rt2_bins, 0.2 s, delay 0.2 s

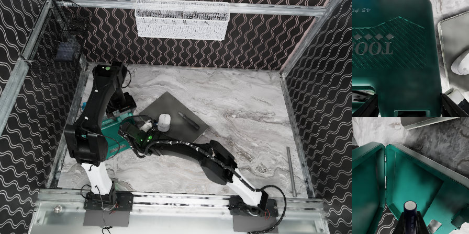R 282 244 85, 52 47 -71, -52 -48 -70, 13. L 329 262 179, -8 -4 -100, 47 -88 0, 74. Camera -110 44 989, 47 -1 -88, 3 -100 2

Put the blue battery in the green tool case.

0 137 136 116 128 128 128 233 128 128 128 128 128 128 80
